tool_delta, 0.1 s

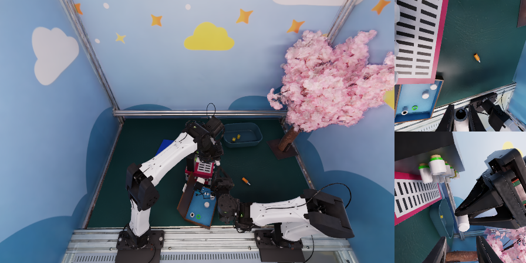R 99 682 353, -7 4 100, 23 -97 6, 37. L 95 678 410, 41 91 8, 90 -42 8, 18. Camera 903, 1 76 65, 100 -1 0

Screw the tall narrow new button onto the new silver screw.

R498500501503504500501 L501499498500501500482
